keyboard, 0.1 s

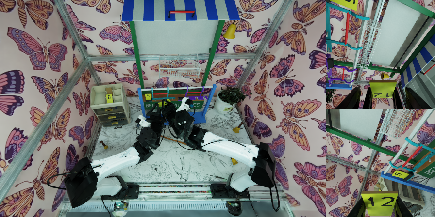R 8 525 459, -39 2 92, 36 92 13, 35. L -25 540 440, 14 -20 97, -35 -93 -14, 58. Camera 903, -1 78 63, 100 1 0

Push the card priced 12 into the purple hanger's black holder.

R> x2 L> f2 s7
